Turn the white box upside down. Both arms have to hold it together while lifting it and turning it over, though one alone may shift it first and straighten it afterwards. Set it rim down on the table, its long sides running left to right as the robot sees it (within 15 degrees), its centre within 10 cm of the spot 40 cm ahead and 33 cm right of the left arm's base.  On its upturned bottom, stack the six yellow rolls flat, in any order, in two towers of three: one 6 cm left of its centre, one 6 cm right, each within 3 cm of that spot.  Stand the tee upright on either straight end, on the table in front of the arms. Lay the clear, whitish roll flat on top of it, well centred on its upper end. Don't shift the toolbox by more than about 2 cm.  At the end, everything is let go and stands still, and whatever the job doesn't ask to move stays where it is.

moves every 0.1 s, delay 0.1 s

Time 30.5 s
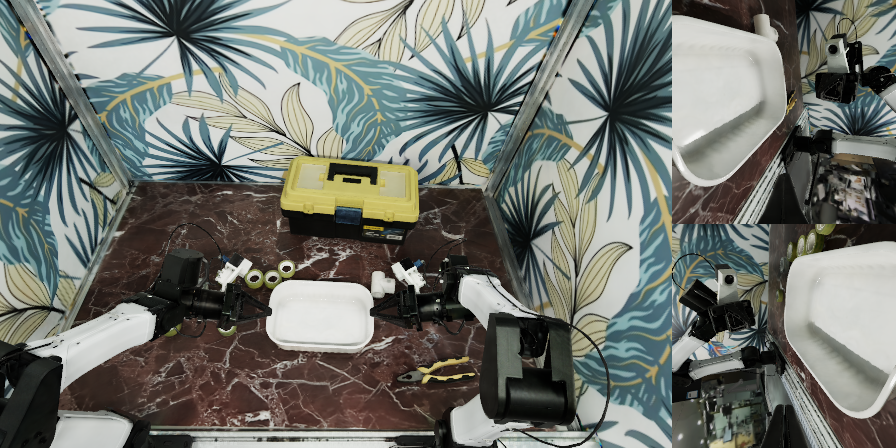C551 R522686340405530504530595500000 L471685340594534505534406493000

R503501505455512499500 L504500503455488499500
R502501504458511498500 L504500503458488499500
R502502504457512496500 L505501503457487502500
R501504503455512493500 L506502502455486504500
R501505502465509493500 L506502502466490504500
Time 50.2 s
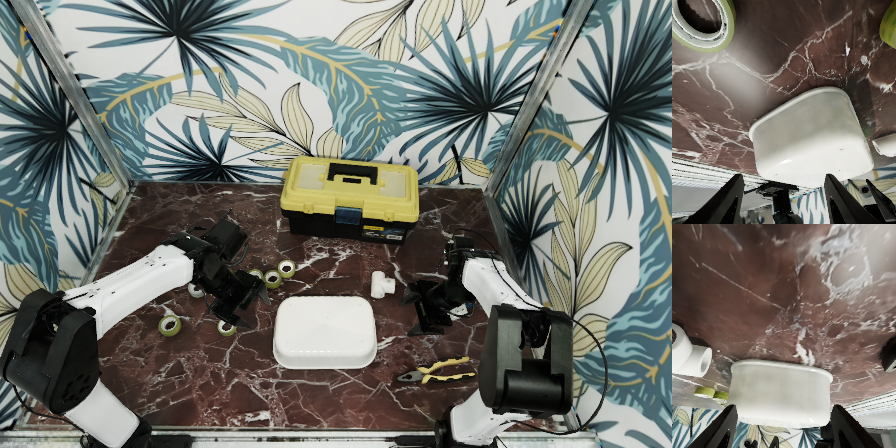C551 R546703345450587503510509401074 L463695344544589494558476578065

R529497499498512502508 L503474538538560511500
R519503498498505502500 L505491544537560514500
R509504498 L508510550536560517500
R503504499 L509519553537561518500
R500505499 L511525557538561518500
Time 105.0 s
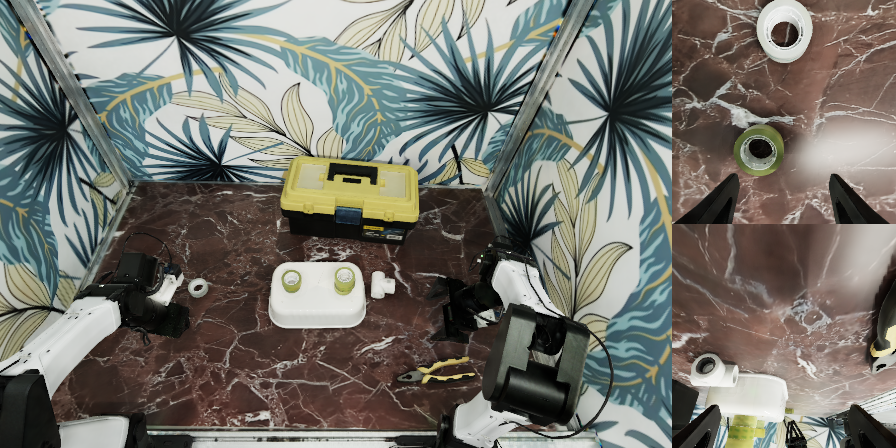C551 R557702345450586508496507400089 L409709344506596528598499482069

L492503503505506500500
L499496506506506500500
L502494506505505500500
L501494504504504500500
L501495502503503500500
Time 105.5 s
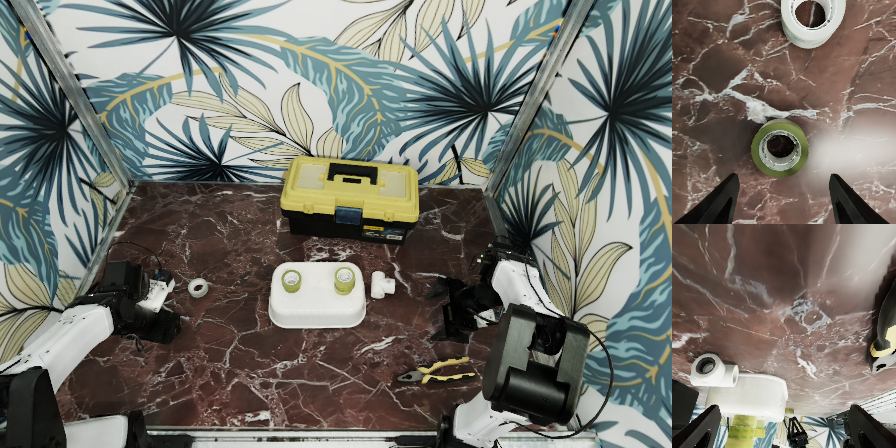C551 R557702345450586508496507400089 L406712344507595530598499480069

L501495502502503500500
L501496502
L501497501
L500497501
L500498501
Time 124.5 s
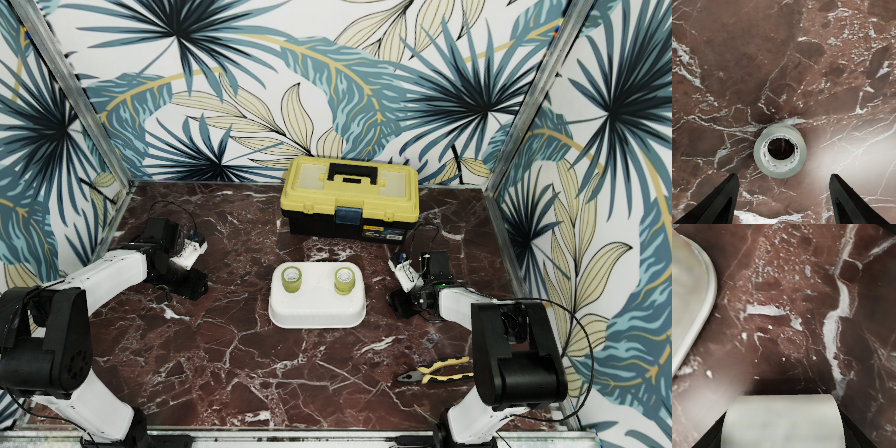C551 R547720367473585545588502548061 L416711370511595530594500466069

R504496509504502500490
R503497507503502500490
R502498506
R501499503
R501500502
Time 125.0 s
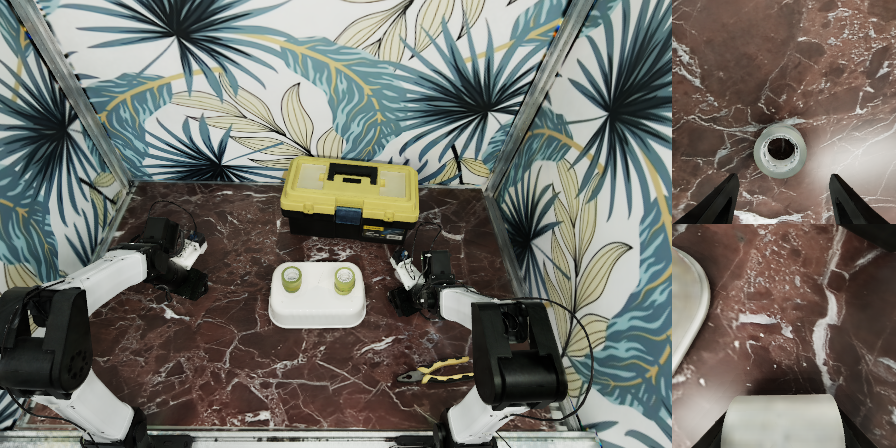C551 R548720370474584548589501546061 L416711370511595530594500466069

hold
hold
hold
hold
R500490489494502501529
R500481478488504502529
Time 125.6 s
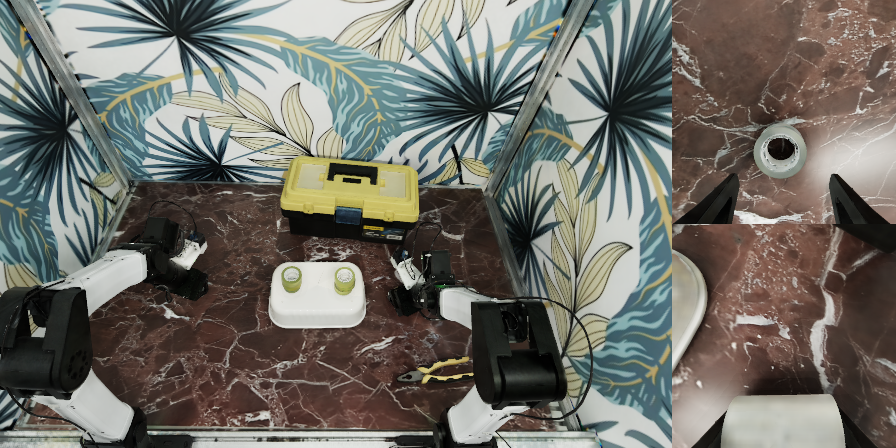C551 R548720370474584548589501546066 L416711370511595530594500466069

R500469476479516508519
R500460480473527513500
R500463484467537516500
R500470481461543517500
R500481480461542516500
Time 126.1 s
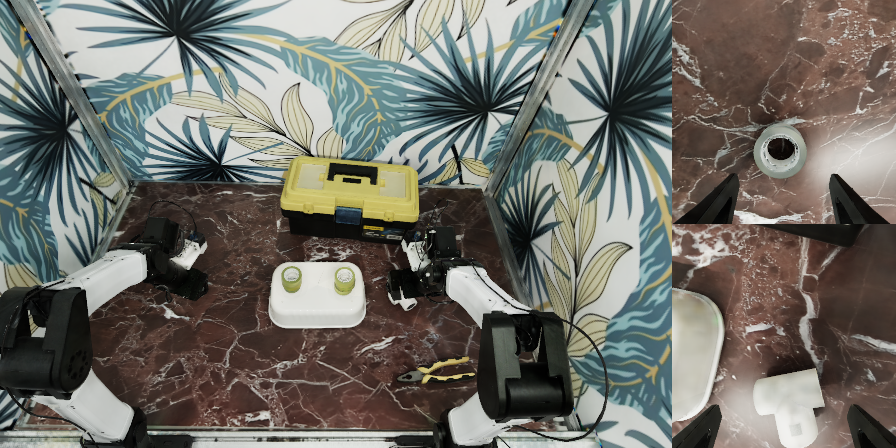C551 R548706369475589538596519520089 L416711370511595530594500466069

R500489481462540514500
R500495479466536511500
R500497481470532509500
R500501479467536508500
R501504480463542508500
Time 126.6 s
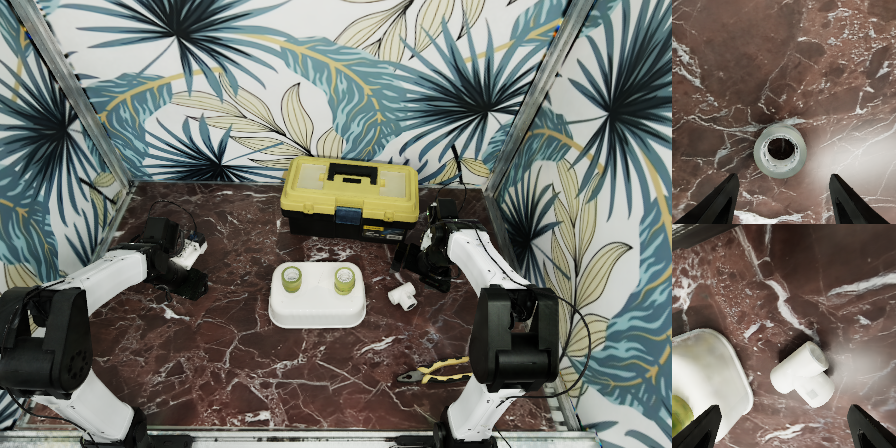C551 R549700369474595519591530471089 L416711370511595530594500466069

R502508485463543506500
R502511488464542504500
R502513490468535503500
R501513490472530502500
R501513487478521501500
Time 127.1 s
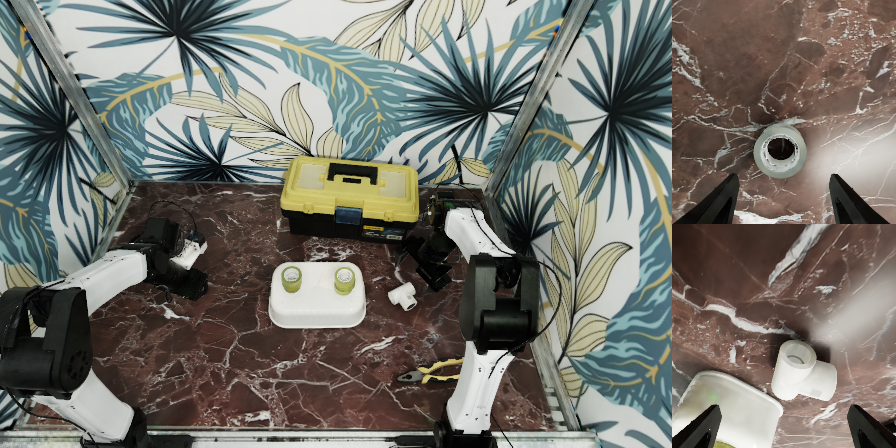C551 R550704371472596498563516424089 L416711370511595530594500466069

R500513485483515501500
R499506486488508501500
R498502487492505501500
R498499488493502501500
R497499488494501501500
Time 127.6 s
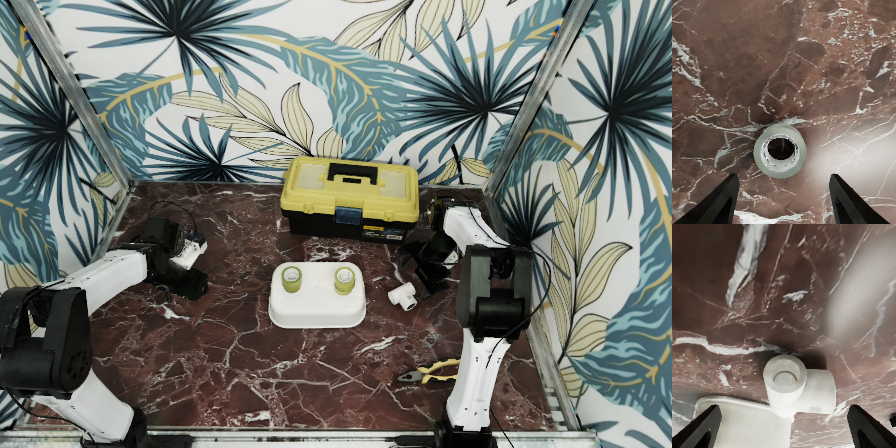C551 R551709370471595490547505412089 L416711370511595530594500466069

R497499488494500501500
R497499488494500501500
R498499489494500501500
R498499491495500501500
R499500494497500501500
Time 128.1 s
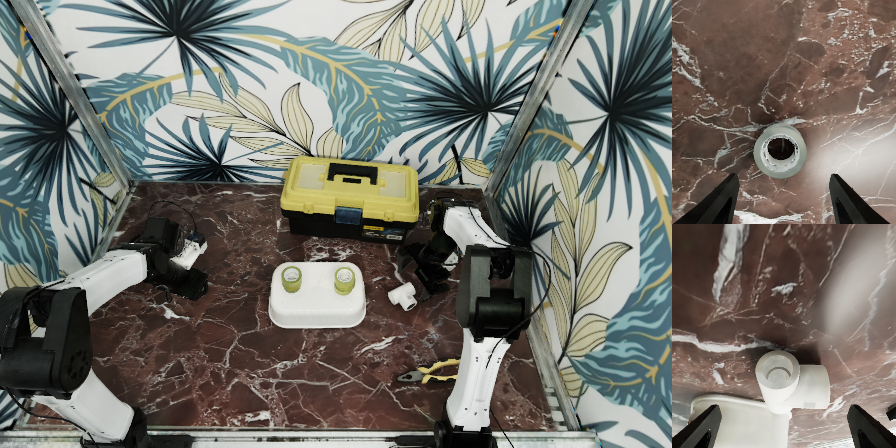C551 R550709369470595487546502411089 L416711370511595530594500466069

R499500498
hold
hold
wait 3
R496508500502500500495
R493516499503500500495
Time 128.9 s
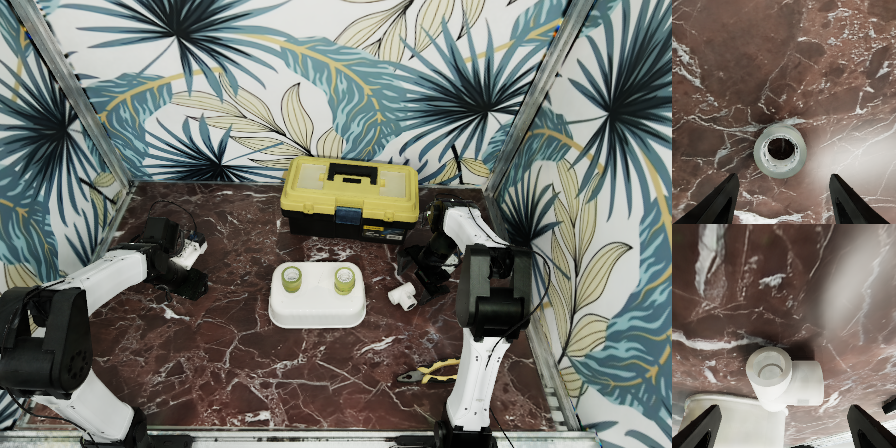C551 R550709367469594484546500411088 L416711370511595530594500466069

R491523495501500500491
R491524494500500500492
R490520498502500500495
R491519499
R494514500
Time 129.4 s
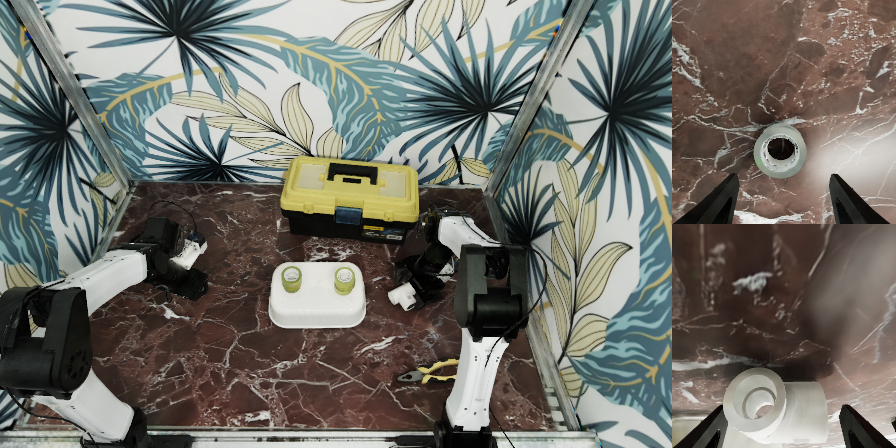C551 R548716365469594484545499411078 L416711370511595530594500466069

R496508502
R497505502
R497504500
R497504499
R497504498
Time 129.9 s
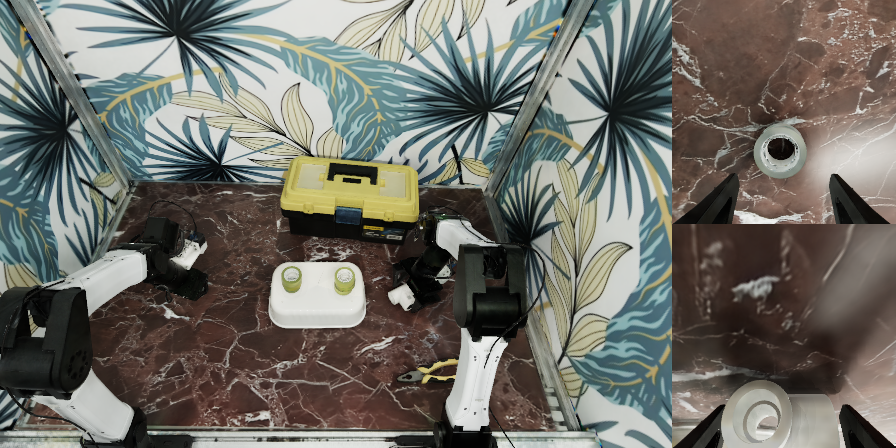C551 R547718365469594485545501411078 L416711370511595530594500466069

R498503498
hold
hold
hold
hold
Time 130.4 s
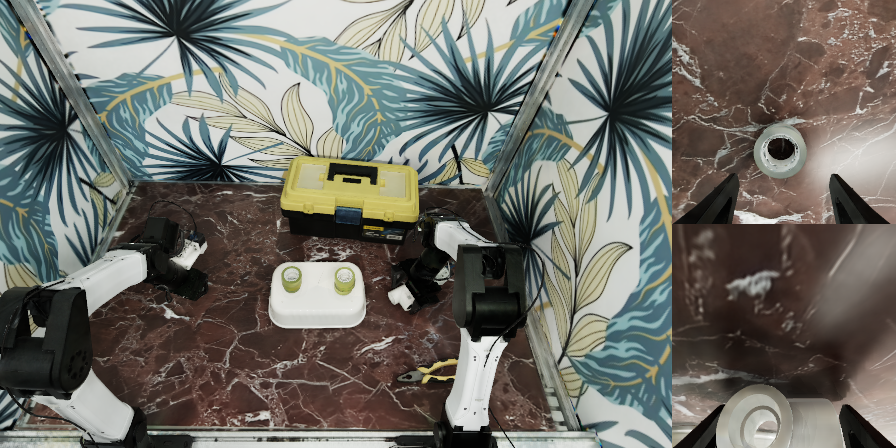C551 R547719365469594485545501411078 L416711370511595530594500466069

hold
R500499500500499500492
R500499500500500500492
R500499500500500500484
R500499500500500500484
R500499500500500500484
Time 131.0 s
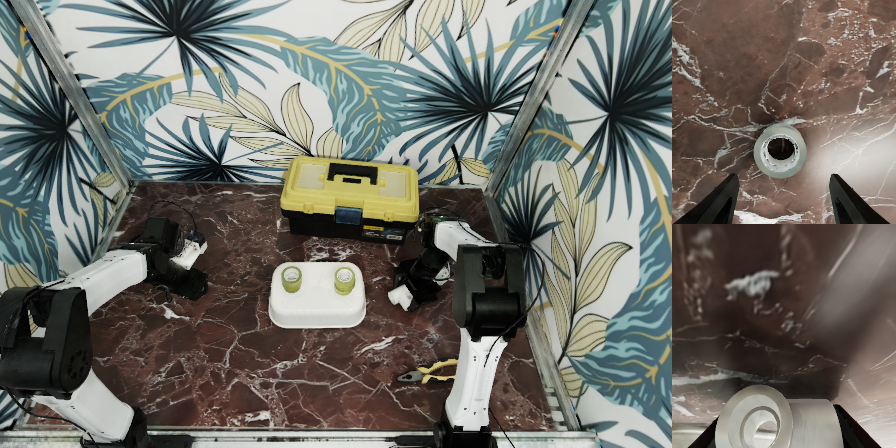C551 R547719365469594485545501411065 L416711370511595530594500466069

R500499500500500500484
R500499500500500500492
R500499500500500500492
R500498497498500500492
R500497495
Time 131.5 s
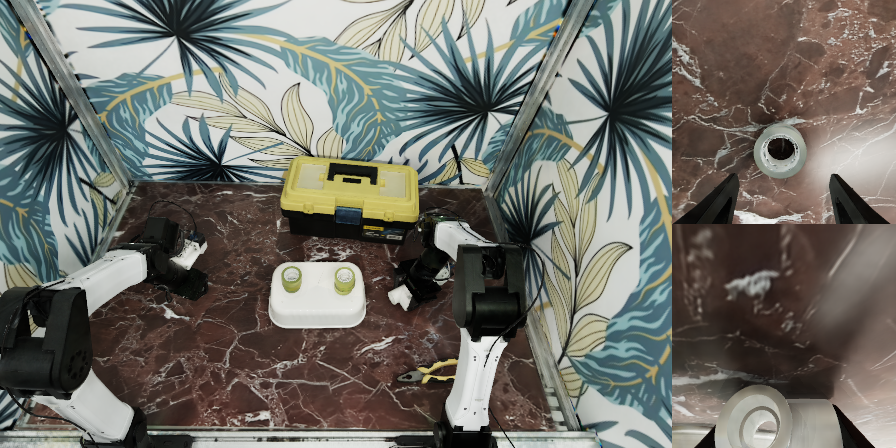C551 R547719365469594485545501411059 L416711370511595530594500466069

R500485491496499499490
R501474488494499499490
R499450492500493498490
R497429498507488496490
R483415504523474493490
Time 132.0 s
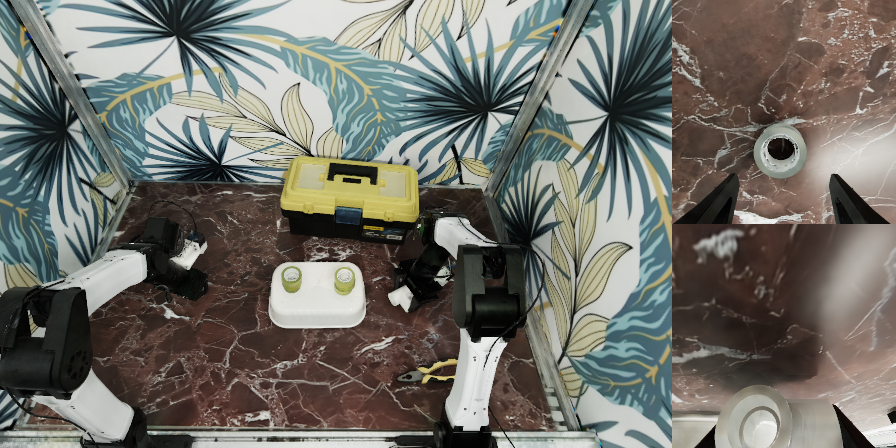C551 R546716362470593479546495411059 L416711370511595530594500466069

R470410507535462490490
R453421506543453489490
R444433508548449488490
R437447509552450489490
R433457510555451490490
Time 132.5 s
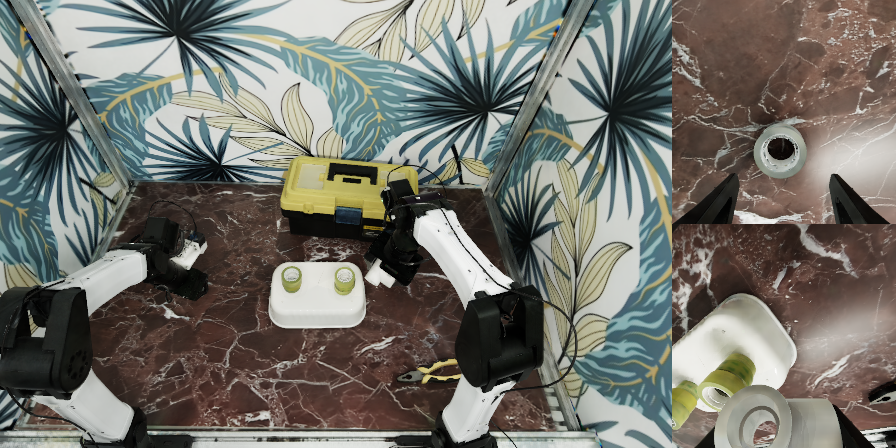C551 R527684361481598510585522452059 L416711370511595530594500466069

R430464509556455494490
R427464511557458498490
R428466511555464502490
R429465511552469506490
R433466510549474509490
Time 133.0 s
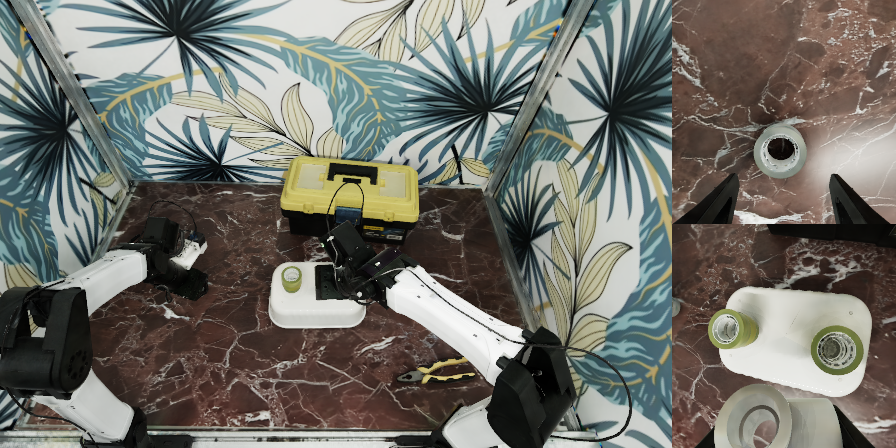C551 R502681354470586542595524519059 L416711370511595530594500466069

R436465509546478512490
R439465508543481515490
R439464507540484517490
R439468506537487518490
R439475504534489518490
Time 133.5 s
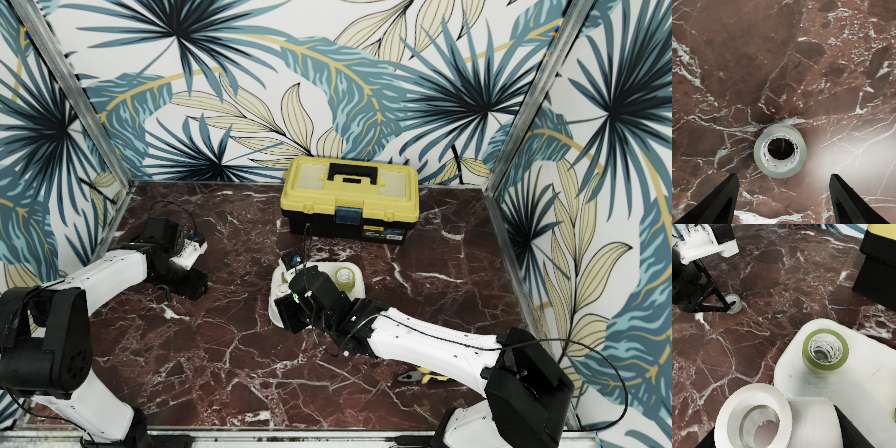C551 R478684349446561558578511561059 L416711370511595530594500466069

R441486502529492517490
R443492501526494517490
R440504499519498515490
R439515497513501513490
R448521498509502511490
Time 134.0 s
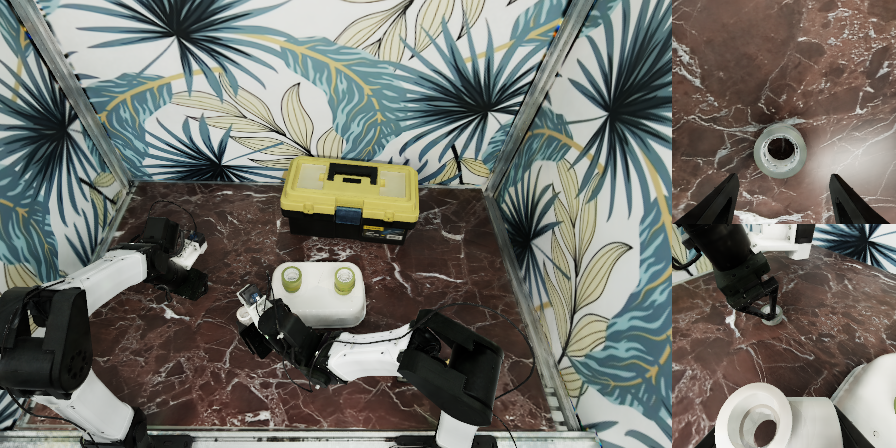C551 R456699343435547559568500574059 L416711370511595530594500466069

R457518502507502511490
R473507508507503512490
R482501511506504512490
R487493511506503512490
R491497509504503509490
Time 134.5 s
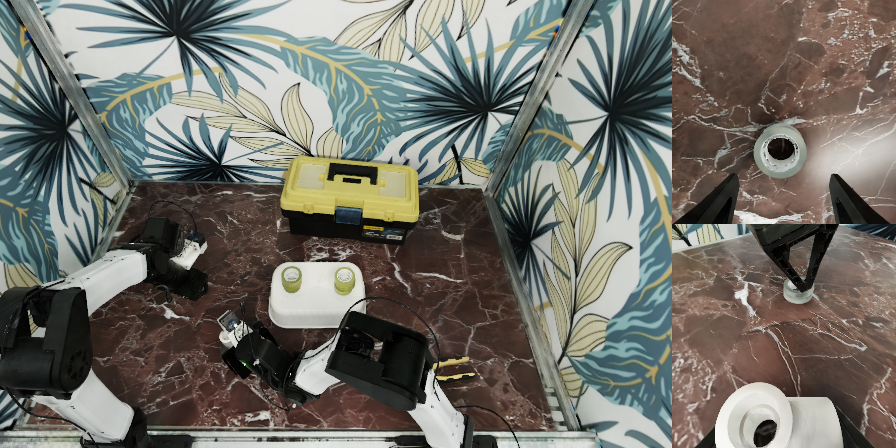C551 R446716340434547559566497575059 L416711370511595530594500466069

R494496507503503507490
R496496506503502505490
R497496506502502503490
R497496506502502503490
R497496506502502503490
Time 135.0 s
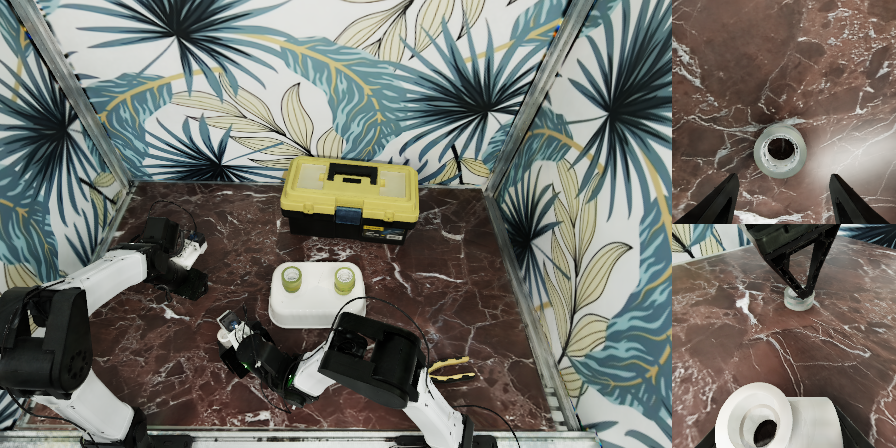C551 R444716341432542560566499575059 L416711370511595530594500466069

R497496505502502503490
R498496505502502503490
R499496504502502502490
R499496504
R500496503
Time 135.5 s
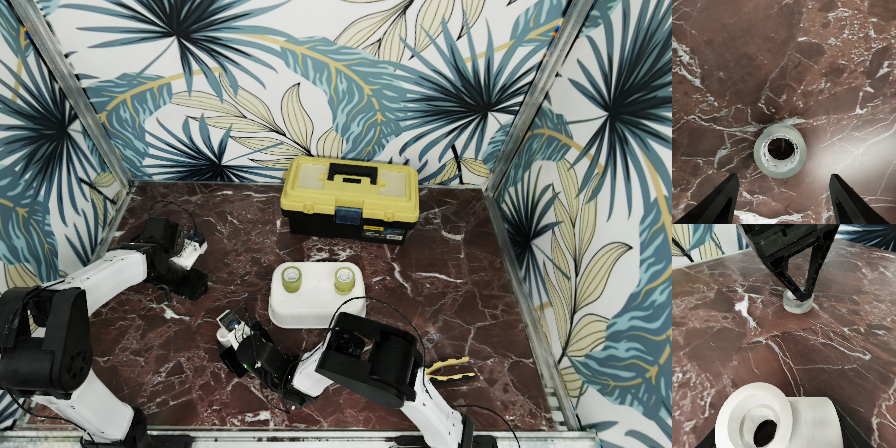C551 R444716342432540562567500574059 L416711370511595530594500466069

R500496502
R500496501
R499496501
R499496501
R499497500
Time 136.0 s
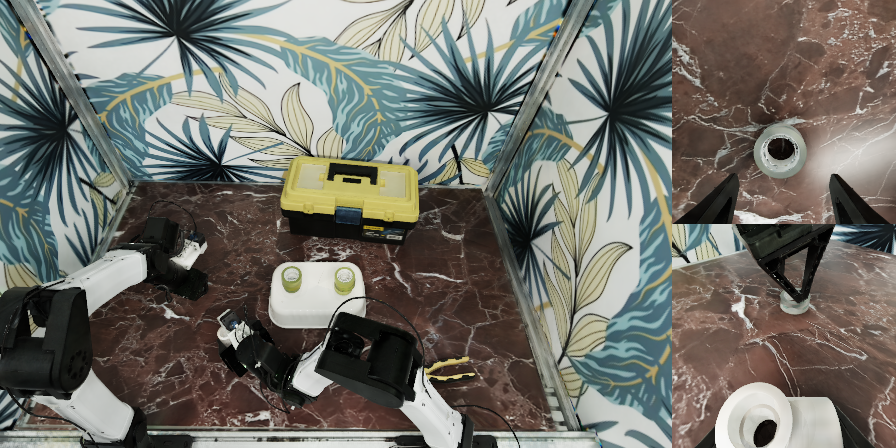C551 R444716343433540563568499573059 L416711370511595530594500466069

R499497500
R499497500
R499497500
R499497500
R499497500
R499497500
R499497500
R499497500
R499498500
R499498500
R499498500
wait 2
R511492491500500500532 L500510505500501500495
R522485483500501500532 L501519510500500500495
R533479475499501499520 L501523511
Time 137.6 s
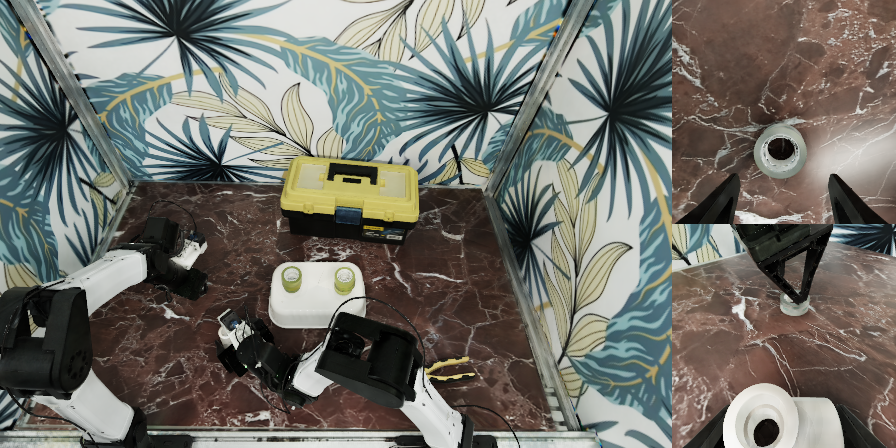C551 R445715342433539563568499573079 L417711371511595531594500466066

R536474472 L502525510
R549476470499502499500 L501517507
R565483468498503496500 L501512505
R571489468497502495500 L500509502
R568489470498502496500 L500510500
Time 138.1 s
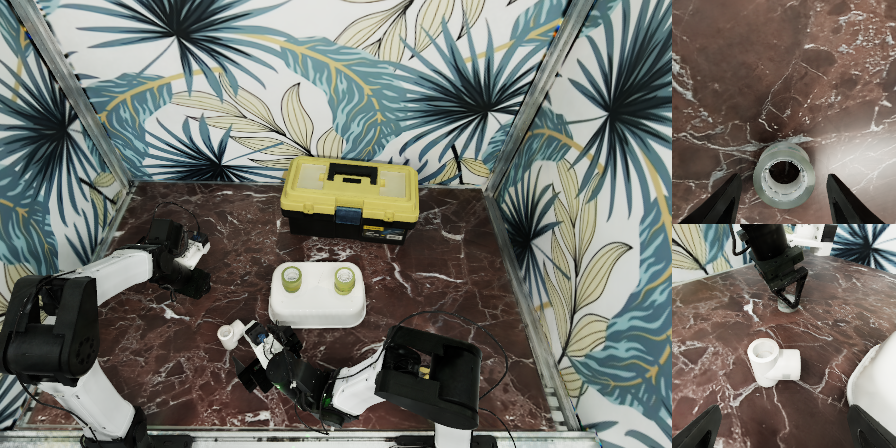C551 R463702330431537563567500574089 L417716374512594531594500466065

R556495475498501497500 L500510499
R548503478498501497500 L500510498
R536515485497501495500 L499509498
R529522489497502494500 L499507497
R519522494497502493500 L499504498
